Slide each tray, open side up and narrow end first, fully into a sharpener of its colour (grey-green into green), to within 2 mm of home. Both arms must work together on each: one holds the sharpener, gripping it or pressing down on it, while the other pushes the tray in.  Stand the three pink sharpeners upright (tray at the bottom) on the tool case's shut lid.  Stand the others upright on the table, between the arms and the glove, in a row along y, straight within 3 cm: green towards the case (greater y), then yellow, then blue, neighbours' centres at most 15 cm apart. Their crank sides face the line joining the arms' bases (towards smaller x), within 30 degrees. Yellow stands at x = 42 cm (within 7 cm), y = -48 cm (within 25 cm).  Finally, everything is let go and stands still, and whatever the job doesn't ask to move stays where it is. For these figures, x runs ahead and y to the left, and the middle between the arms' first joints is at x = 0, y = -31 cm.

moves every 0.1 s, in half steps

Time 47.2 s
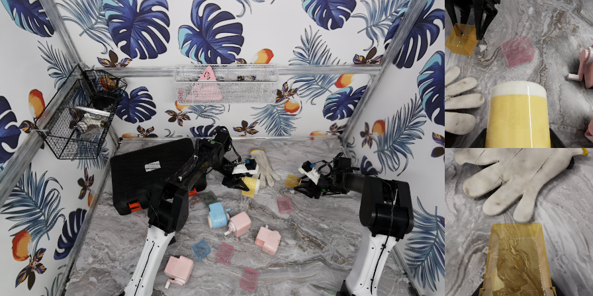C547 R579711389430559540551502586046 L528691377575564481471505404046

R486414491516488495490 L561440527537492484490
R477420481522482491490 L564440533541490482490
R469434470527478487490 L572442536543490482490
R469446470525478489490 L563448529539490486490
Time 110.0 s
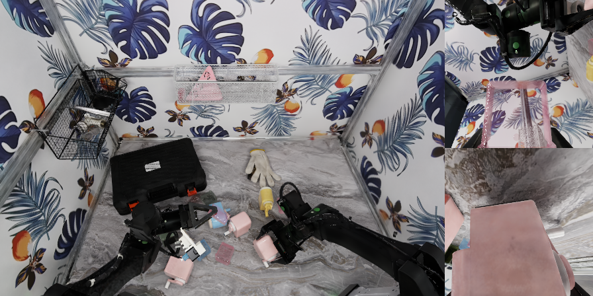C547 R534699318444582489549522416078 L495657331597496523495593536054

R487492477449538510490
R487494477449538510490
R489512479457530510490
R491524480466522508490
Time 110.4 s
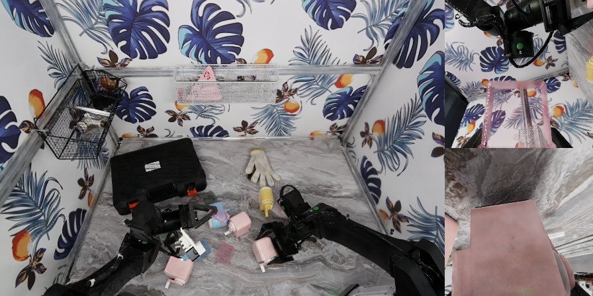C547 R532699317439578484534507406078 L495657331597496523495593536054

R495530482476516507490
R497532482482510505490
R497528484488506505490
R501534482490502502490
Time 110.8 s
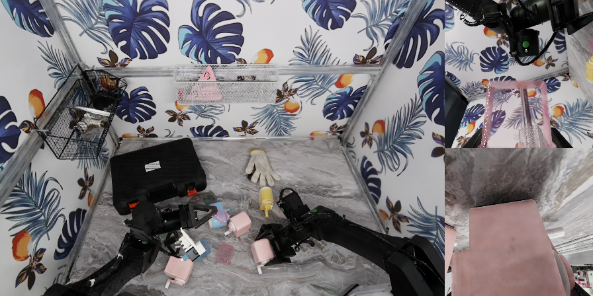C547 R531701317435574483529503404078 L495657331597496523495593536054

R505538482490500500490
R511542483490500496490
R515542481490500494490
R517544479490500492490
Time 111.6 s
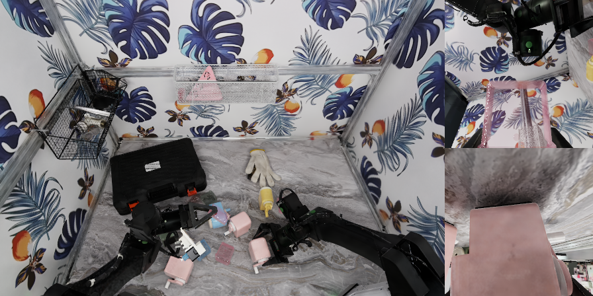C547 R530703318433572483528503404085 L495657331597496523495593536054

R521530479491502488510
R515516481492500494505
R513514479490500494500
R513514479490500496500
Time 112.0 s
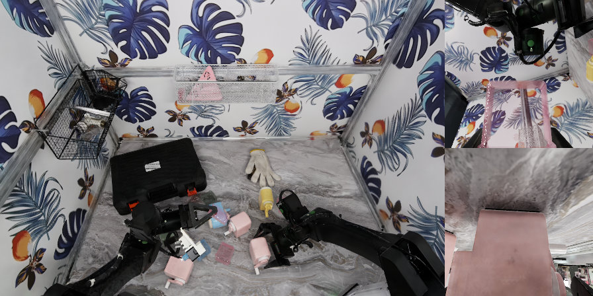C547 R530704317435574483528502404092 L495657331597496523495593536054

R511514479492500496500
R511514481492500496500
R511514479492498496500
R511512483492500496500
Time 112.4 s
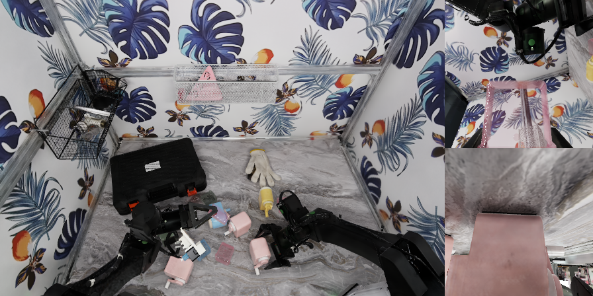C547 R531704317435574482528501404092 L495657331597496523495593536054

R509508486494500498500
R505506488
R502502492
hold
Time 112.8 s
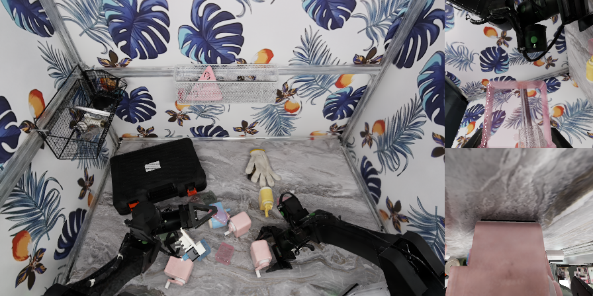C547 R532706315436574481528499404092 L495657331597496523495593536054

hold
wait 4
R516468505
R533438512
R537424512512492495500
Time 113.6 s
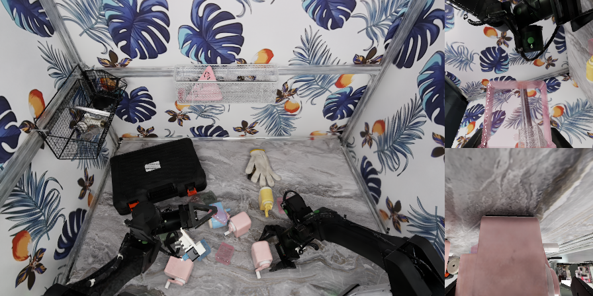C547 R535701316436575481526498403092 L495657331597496523495593536054

R532426508524484491500
R522458493533476482500
R517488485535476476500
R511504488539474472500
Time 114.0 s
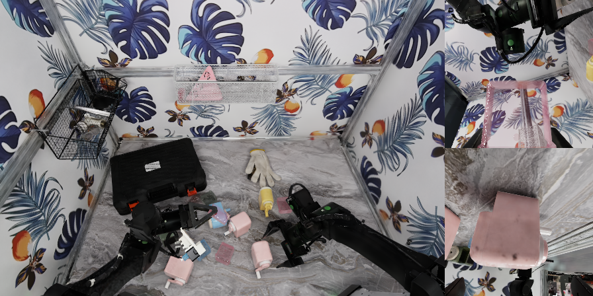C547 R538694314443581486536510407092 L495657331597496523495593536054

R508508498543476472500
R508510504547478472500
R508512506547480472500
R508512510549480474500
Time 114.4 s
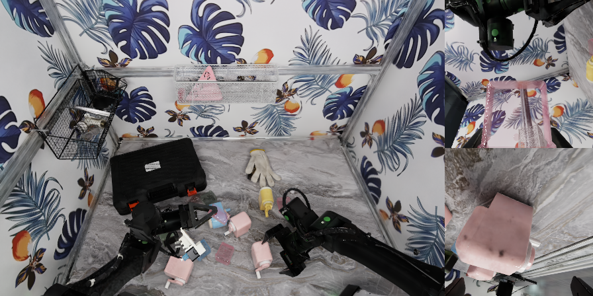C547 R538695310454589495551521416092 L495657331597496523495593536054

R505510516551482476500
R503508518553482477496
R501504518553482477500
R501502522555482477495
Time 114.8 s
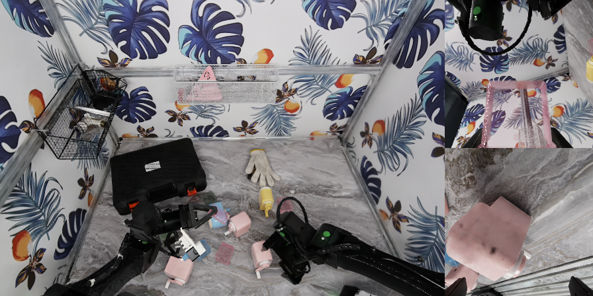C547 R538697308465593509564531429088 L495657331597496523495593536054

R501500524555482477500
R501500524555482477500
R499498524555484479500
R499496524557484479500
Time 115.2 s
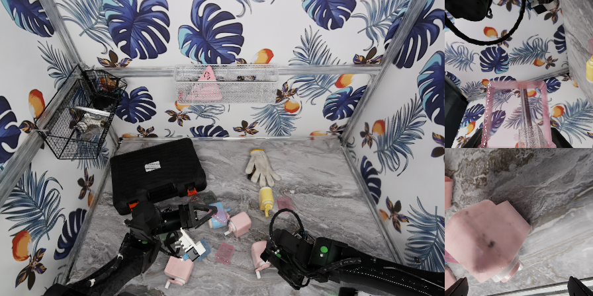C547 R539699306474593524576535446087 L495657331597496523495593536054

R499492524557484481500
R497490524557484481495
R497488524557484483495
R497488524557484483500
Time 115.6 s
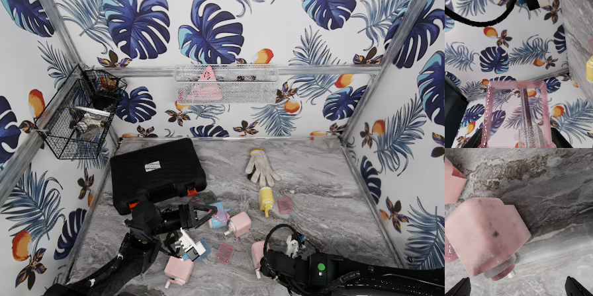C547 R539700305479589541586536465082 L495657331597496523495593536054

R497488524557484481500
R495488522557484481500
R493488520557484481500
R493488518557484481500
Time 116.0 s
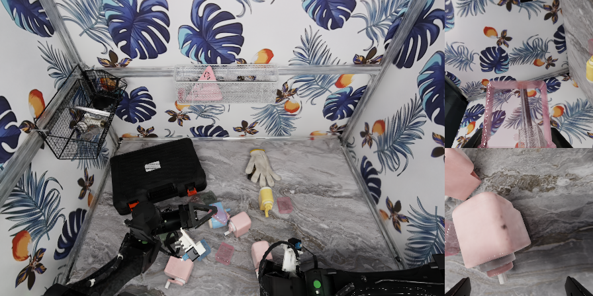C547 R539701304483580557593532484082 L495657331597496523495593536054

R493484518559482483500
R493482516559482483500
R493482514557482485500
R491480512557482485500
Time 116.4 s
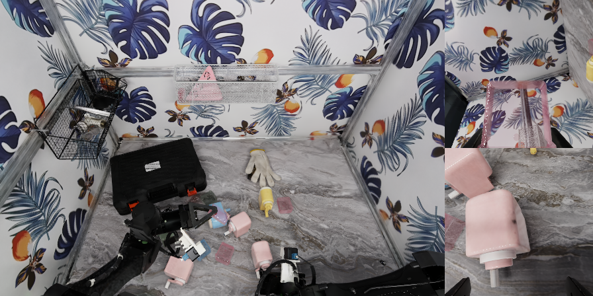C547 R539702303483568572597522503082 L495657331597496523495593536054

R491480512557482485500
R490480510557480485500
R490480508557480485500
R490478504557480485500
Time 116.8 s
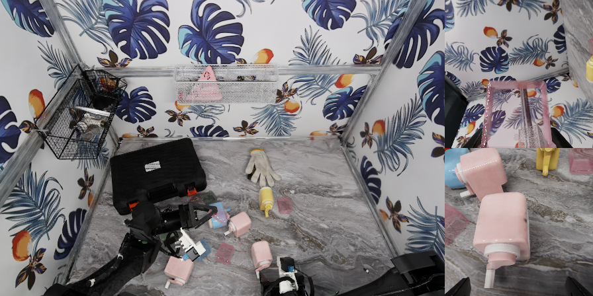C547 R539703302480553582598509518082 L495657331597496523495593536054

R490478502557478485500
R490476506544484492500
R492476508532492502500
R488474507522496505500
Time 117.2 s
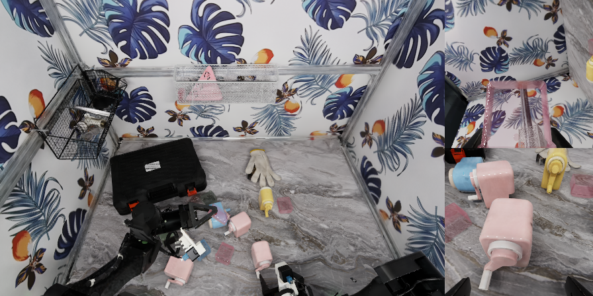C547 R539703302477542588597500526082 L495657331597496523495593536054

R490478506516498505500
R490482504514498505500
R490482504514498505500
R492486502512498505500
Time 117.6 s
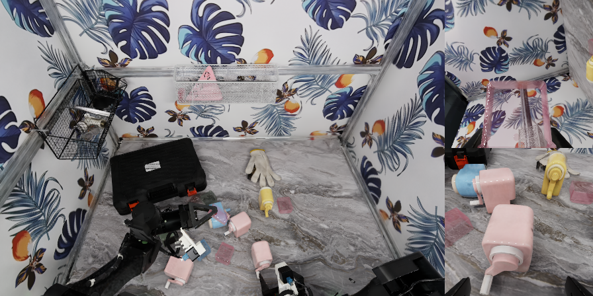C547 R538701303476537590596499527082 L495657331597496523495593536054

R492488502508498504500
R494492500
R496496500
hold
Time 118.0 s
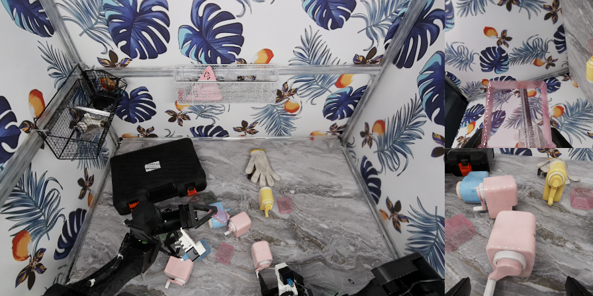C547 R538700303475534591596500527082 L495657331597496523495593536054

hold
hold
R483510515498512500500
R471520529498524500500
R471520529498524500500
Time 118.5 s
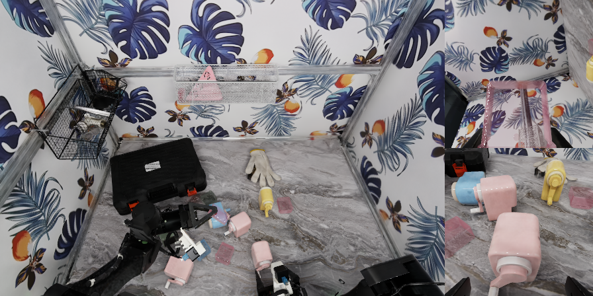C547 R535701305481534592598498521082 L495657331597496523495593536054

R481520529498514502500
R493516530498504506500
R496518532
R497516530
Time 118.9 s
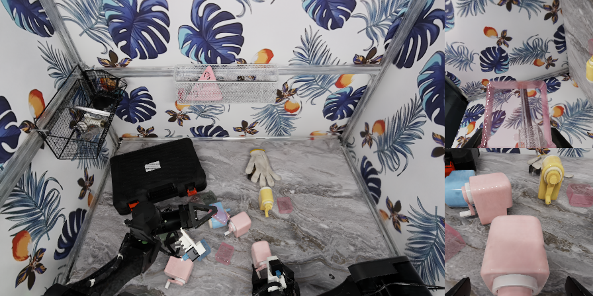C547 R534705310485534593599499516082 L495657331597496523495593536054

R487510521
R485508517
R489508517
R493510518
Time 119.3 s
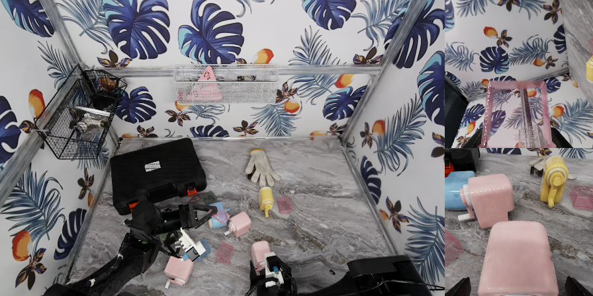C547 R533706313485533593599499517082 L495657331597496523495593536054

R495512518
R493510512
R494510506
R494510502494498502500
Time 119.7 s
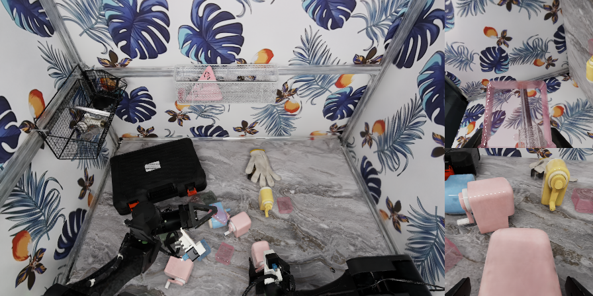C547 R532705315484532594599499517082 L495657331597496523495593536054

R500512502494498500500
R502512502494498500500
R502514500494500500500
R502512500
